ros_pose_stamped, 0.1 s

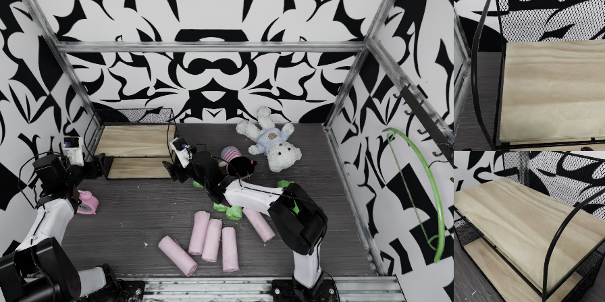R 384 125 214, 65 73 -21, 75 -66 0, 69. L 392 409 209, 94 -4 -35, -4 -100 1, 65. Camera -127 -44 899, 62 -2 -79, -1 -100 2
right_pose: {position: {x: 0.3840, y: 0.1247, z: 0.2137}, orientation: {x: -0.710, y: -0.318, z: -0.573, w: 0.259}}
right_gripper: {position: 0.0695}
left_pose: {position: {x: 0.3915, y: 0.4092, z: 0.2087}, orientation: {x: 0.821, y: -0.013, z: 0.570, w: 0.015}}
left_gripper: {position: 0.0654}

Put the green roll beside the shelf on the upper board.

right_pose: {position: {x: 0.3761, y: 0.0997, z: 0.2050}, orientation: {x: -0.738, y: -0.296, z: -0.557, w: 0.241}}
right_gripper: {position: 0.0702}
left_pose: {position: {x: 0.3740, y: 0.4077, z: 0.2156}, orientation: {x: 0.820, y: 0.008, z: 0.572, w: -0.004}}
left_gripper: {position: 0.0659}
